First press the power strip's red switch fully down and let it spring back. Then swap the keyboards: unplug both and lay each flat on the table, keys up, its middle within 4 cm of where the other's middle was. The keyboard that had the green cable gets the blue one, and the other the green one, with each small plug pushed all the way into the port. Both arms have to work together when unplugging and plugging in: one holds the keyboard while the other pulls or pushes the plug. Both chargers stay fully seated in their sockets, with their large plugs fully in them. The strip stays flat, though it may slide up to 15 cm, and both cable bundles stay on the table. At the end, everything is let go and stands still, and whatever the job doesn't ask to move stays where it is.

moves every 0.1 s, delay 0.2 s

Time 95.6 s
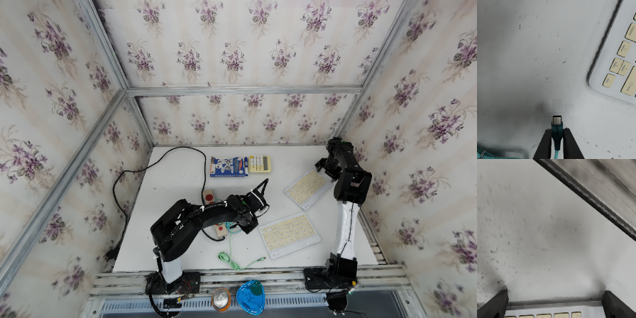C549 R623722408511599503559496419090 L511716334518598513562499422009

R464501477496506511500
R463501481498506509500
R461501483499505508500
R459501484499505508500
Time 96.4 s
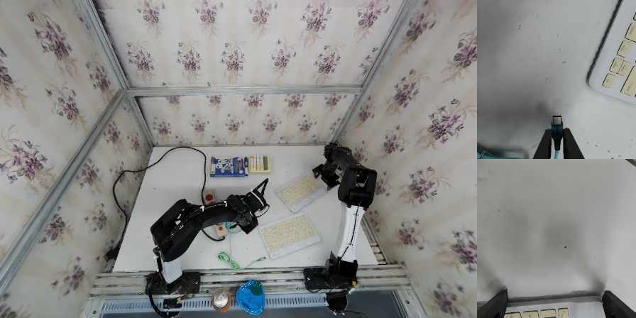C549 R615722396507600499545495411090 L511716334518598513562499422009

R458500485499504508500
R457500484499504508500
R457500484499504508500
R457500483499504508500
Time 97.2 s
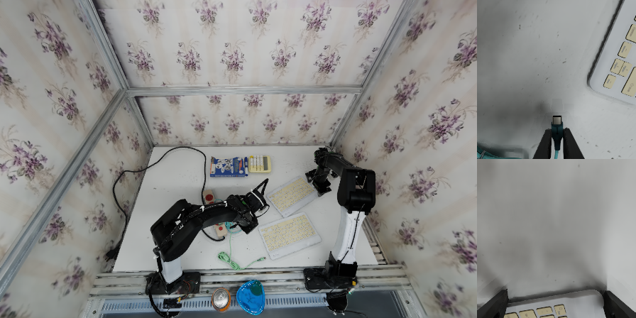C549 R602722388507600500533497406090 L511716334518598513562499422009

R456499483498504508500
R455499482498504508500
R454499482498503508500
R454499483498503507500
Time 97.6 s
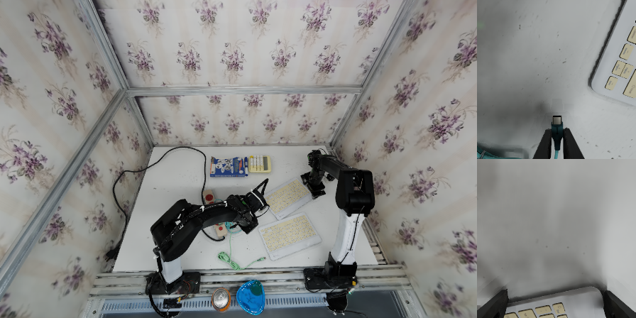C549 R595722384507600500528498404090 L511716334518598513562499422009

R455499483498504508500
R455499483498504508500
R456498483498504508500
R457498484498503508500
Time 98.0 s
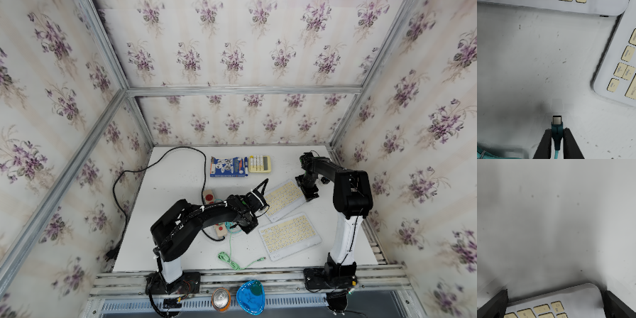C549 R586722381507600500523498403090 L511716334518598513562499422009

R460498485498502508500
R462498487498502508500
R464498488498501507500
R464498488498501507500
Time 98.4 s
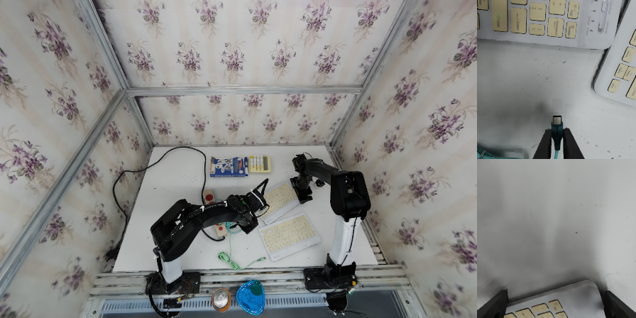C549 R579722378507600500518499402090 L511716334518598513562499422009

R464498488497500507500
R464498487497500508500
R470498489497500508500
R476498490497499507500
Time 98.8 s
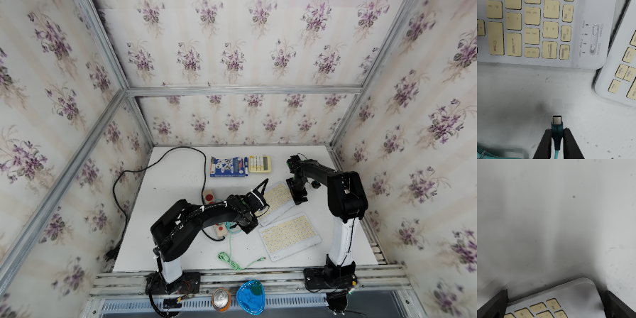C549 R573722377507600500516499401091 L511716334518598513562499422009

R481498491497499507500
R483497492497498507500
R488497493497498507500
R494496494497498507500
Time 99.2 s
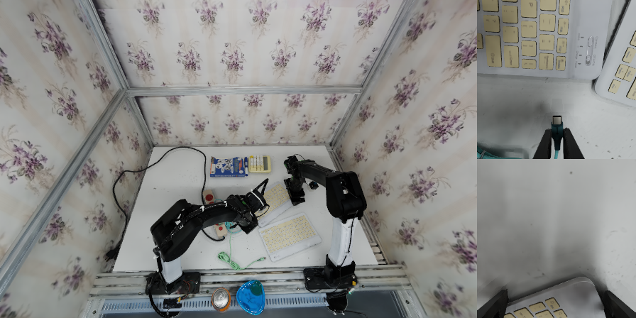C549 R570723376506600500515499401091 L511716334518598513562499422009

R498489495498498506500
R502482496498498506500
R502473495498497505500
R501466497499497504500
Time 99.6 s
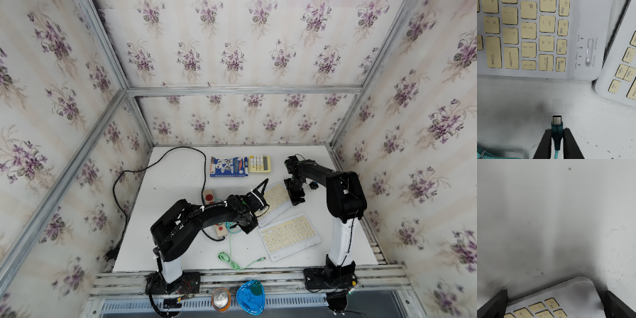C549 R570722375504600499514499401091 L511716334518598513562499422009

R490469500501497504500
R479475501501497504500
R466482497501498504500
R454485495500498504500
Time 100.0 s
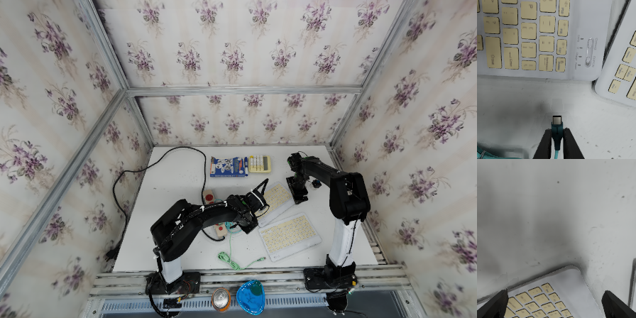C549 R571717374503600498514497401091 L511716334518598513562499422009

R459488496500499504500
R459488497500500503500
R459491496499502503500
R456493495498502502500
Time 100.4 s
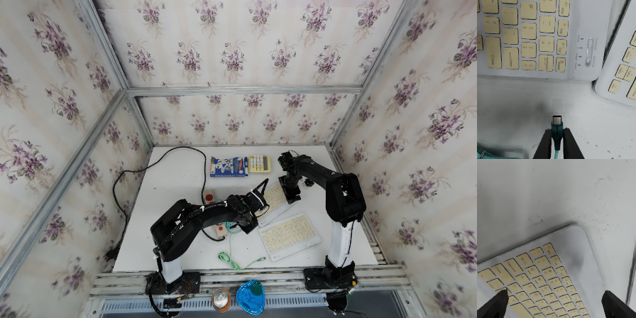C549 R561714373503600499518498402091 L511716334518598513562499422009

R466502495498501502500
R481509496497501502500
R494514497497502502500
R497517499497502502500
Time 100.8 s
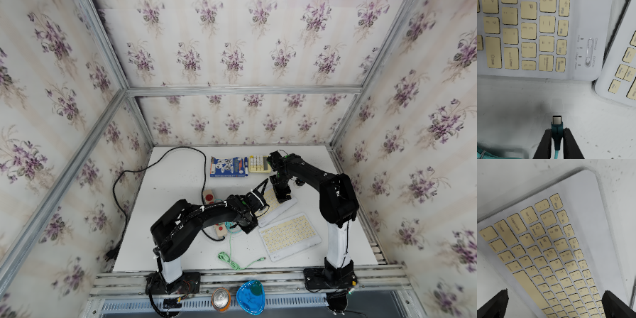C549 R549711372502600501518500402091 L511716334518598513562499422009

R497519499497501502500
R496520499498500502500
R496519499498500502500
R496517500
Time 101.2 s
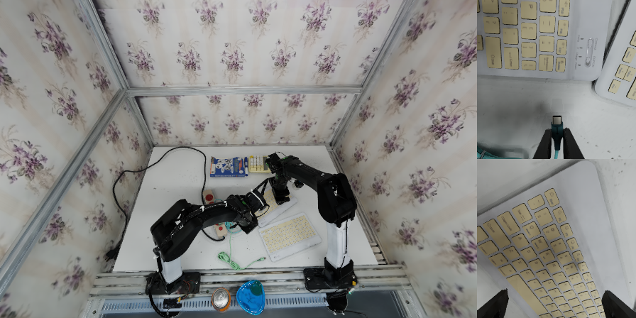C549 R549714372502600500517499402091 L511716334518598513562499422009

R496517501
R496517500
R496518499498500502500
R496517500498500502500
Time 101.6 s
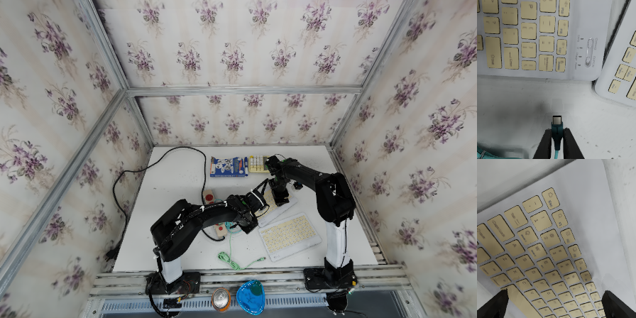C549 R549718372502600500517499401091 L511716334518598513562499422009

R496516500498500502500
R496516500498500502500
R497516499498500502500
R497516499498500502500
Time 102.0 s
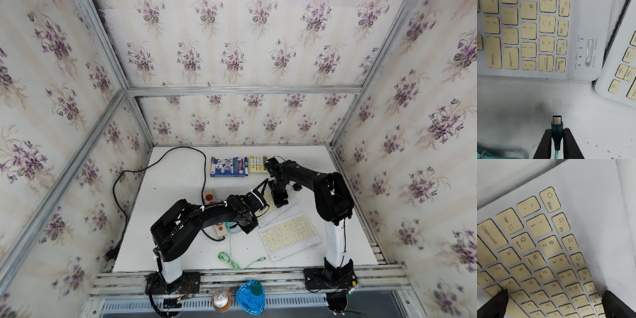C549 R548721372502600500517499401091 L511716334518598513562499422009

R497516498498500502500
R497516497497500502500
R498516497497500502500
R497516497497500502500
R498516497497500502500
R497516497497500502500
R497516497497500502500
R497516497497500502500
R497516497497500502500
R497516497497500502500
R498516497497500502500
R497516497497500502500
R497516497497500502500
R497516497497500502500 L503502498498502502492
R497516497 L506505497497503503492
R497516497 L510507495495505506492
R497516497497500502500 L512510493494506508492
R497516497 L508509492494505508492
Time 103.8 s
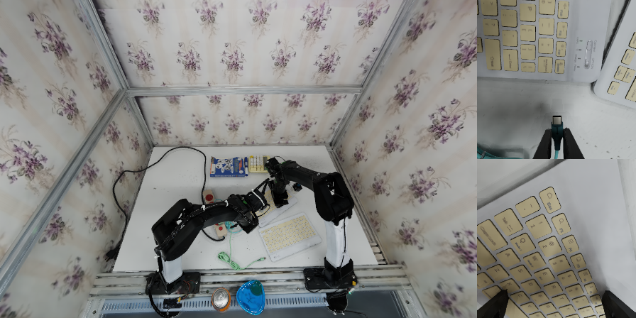C549 R549721372502600500517499401091 L512716335517598512562499421009

R497516497497500502500 L505509493496503506492
R497516497497500502500 L502508495497502504492
R497516497 L503508497498501503492
R497516497 L505508498
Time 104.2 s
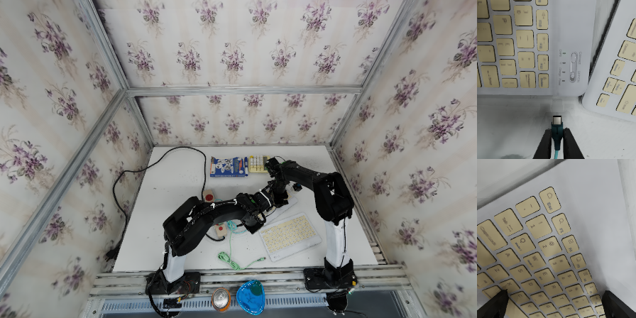C549 R549721372502600500517499401091 L516718334512599509558500419009

R497516497 L506507498
R497516497 L506506498
R497516497 L505505498
R497516497 L505505498
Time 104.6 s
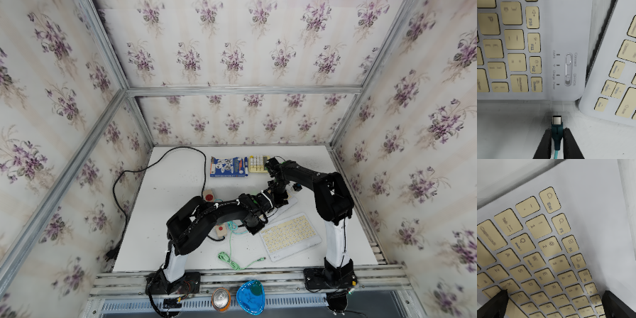C549 R549721372502600500517499401091 L517719333511599507558500418009

R497516497 L503504499
R497516497 L503504499
R497516497 L502503500
R497516497 L502503499
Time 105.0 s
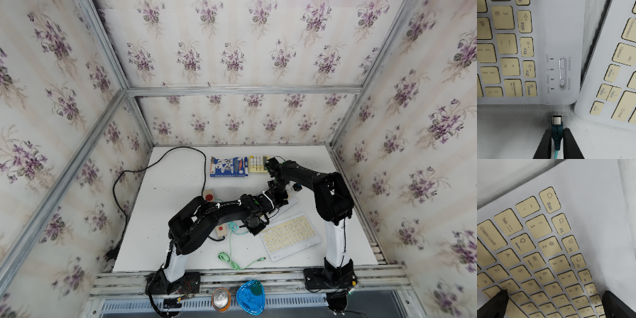C549 R549721372502600500517499401091 L518720333511599507557500418009

R497516497 L501503499
R497516497 L501504499
R497516497 L501503499
R497516497 L500502499
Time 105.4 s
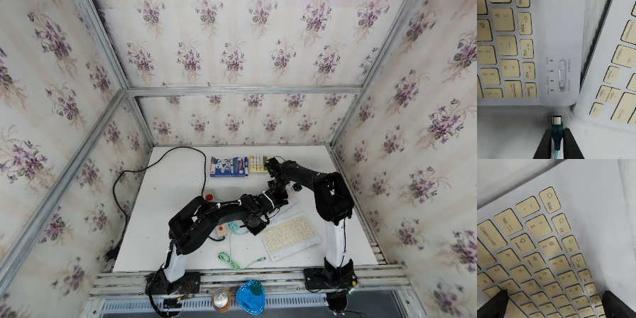C549 R549721372502600500517499401091 L519720333511599507557500418009

R497516497
R497516497
R497516497
R497516497
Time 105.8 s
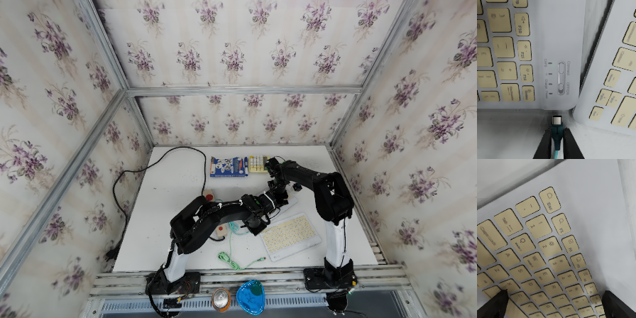C549 R549721372502600500517499401091 L519721333510599507558499418009

R497516497
R497516497 L500500500
R497516497 L500501500
R497516497 L501501501
R497516497 L502502502
R497516497 L503502502
R497516497 L503502502
R497516497 L503501503
R497516497 L503501503
R497516497 L503502502
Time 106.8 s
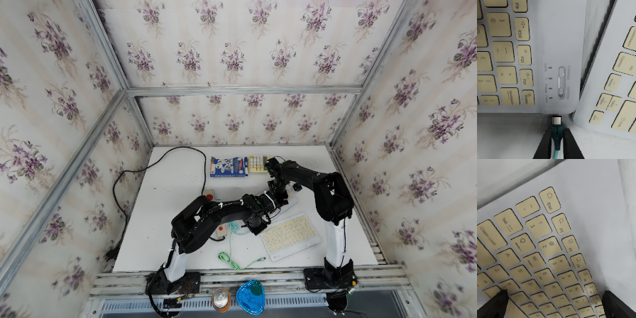C549 R549721372502600500517499401091 L520721333510599507558499418009

R497516497 L502503502
R497516497 L502501502
R497516497 L502499502
R497516497 L502498502500500499492
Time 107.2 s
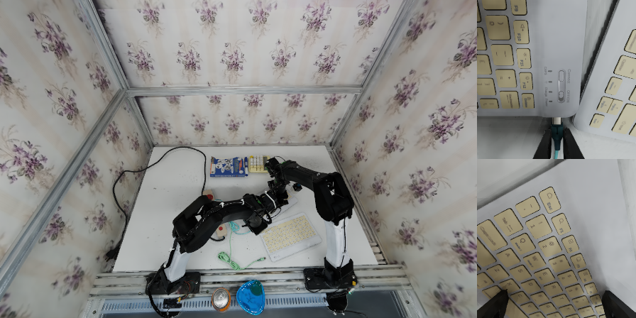C549 R549721372502600500517499401091 L520721334510599506558499418009

R497516497 L503498502
R497516497 L504498503501500498492
R497516497 L504497504
R497516497 L506497506502500497492
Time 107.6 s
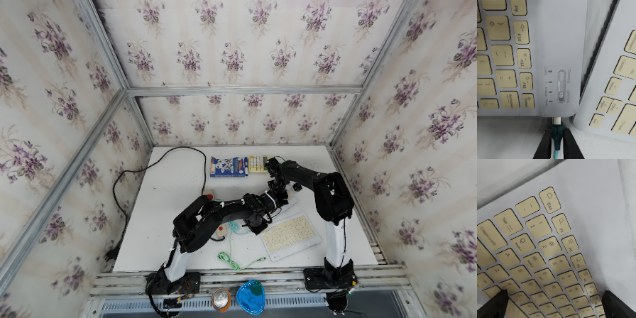C549 R549721372502600500517499401091 L520721334509599506558499418009

R497516497 L508497507503500496492
R497516497 L509497508503500496492
R497516497 L511496509504500495492
R497516497 L511496509503500495492
R497516497 L511496509503500495492
R497516497 L511496508503500495492
R497516497 L511496509504500495492
R497516497 L511496509504500495492
R497516497 L511496508503500495492
R497516497 L511496508503500495492
R497516497 L510496507503500495492
R497516497 L510496507503500495492
R497516497 L510496507503500496492
R497516497 L510496507503500496492
R497516497 L510496506503500496492
R497516497 L509496506503500496492
R497516497 L509496506503500496492
R497516497 L508496506503500496492
R497516497497500502500 L504496503
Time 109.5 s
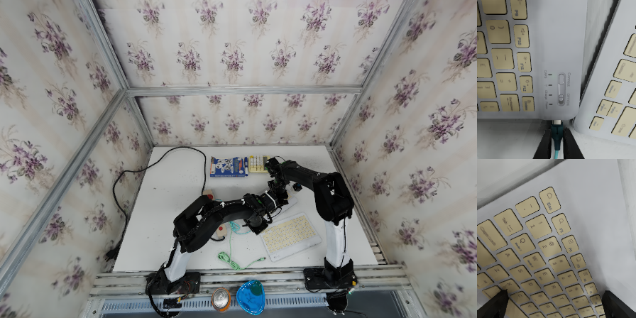C549 R549721372502600500517499401091 L521721334510599506558499418009

R497516497497500501500 L503496503
R497516497 L503496502
R497516496497499501500 L502496501
R497516496497499501500 L501496501
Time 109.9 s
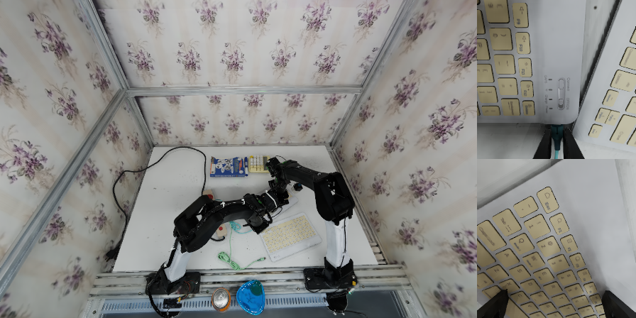C549 R549721372502600500516500401091 L522722335513599508558499418009

R497516496497499501500 L501496501
R496516496497499501500 L501496501
R496516496497499501500 L501496500
R496516496497499501500 L501496500
R496516496497499501500 L501497500
R496516496497499501500 L501497501
R496516496497499501500 L501497501
R496516496497499501500 L501497501
R498509498499500501500 L497499498499500501492
R501502501500500500500 L494501496498500502492
R501502501 L494502496498500502514
R499503501 L493502495498500503507
R497504500 L490503493497500504505
R498503499 L475514482492500511500
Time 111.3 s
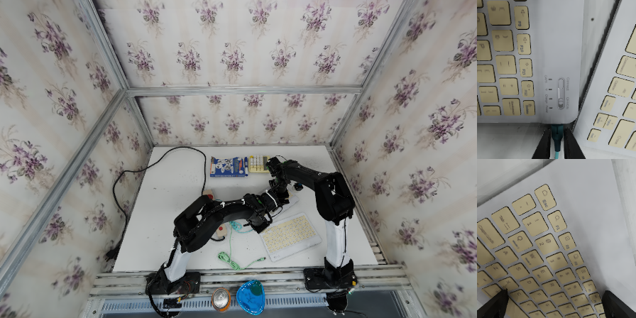C549 R550721373502600501516500401091 L526720337518598511558499418014

R498503499 L461528474488500518500
R498503499 L457534470486500521500
R498503499 L456534471486500521500
R498503499 L458523472487500520500
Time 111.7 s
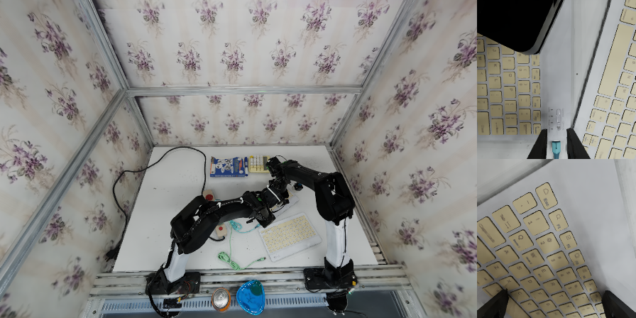C549 R550721373502600501516501401091 L532714341528594519558499418016

R498503499 L464509476489500517500
R498494499 L471490475491501514510
R498485499498499501500 L477476474493503511510
R500476495497499502500 L483475463494507509506
